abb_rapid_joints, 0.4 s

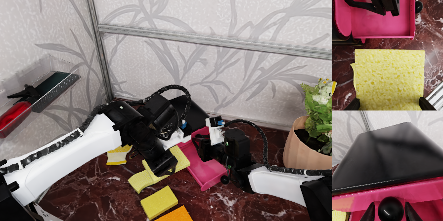R joints 37 114 65 30 -11 9, 431 53 150, 64 70 -32, 68 -71 -20, 38. L joints -31 78 78 -67 6 12, 252 131 224, 28 -28 -92, -70 -71 1, 62. Camera -110 29 760, 72 20 -66, 27 -96 0
T_ROB_R: MoveAbsJ [36.7,113.7,65.0,29.7,-10.8,8.9], vmax, fine, tool0;
T_ROB_R: g_MoveTo 37.9;
T_ROB_L: MoveAbsJ [-31.1,78.5,77.8,-66.7,5.7,12.0], vmax, fine, tool0;
T_ROB_L: g_MoveTo 61.7;

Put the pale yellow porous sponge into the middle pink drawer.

T_ROB_R: MoveAbsJ [37.7,115.0,66.6,29.8,-8.8,9.5], vmax, fine, tool0;
T_ROB_R: g_MoveTo 52.3;
T_ROB_L: MoveAbsJ [-31.0,77.6,77.7,-67.0,5.7,12.1], vmax, fine, tool0;
T_ROB_L: g_MoveTo 57.6;
